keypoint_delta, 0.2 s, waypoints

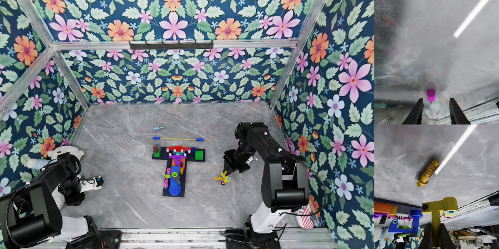R 156 777 354, -42 87 -25, 50 0 -86, 10. L -488 855 267, -21 97 -16, 54 -2 -84, 34. Camera 883, -1 78 62, 100 1 0

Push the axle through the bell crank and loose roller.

R500500500505500491495500509 L497507502495502510500499503
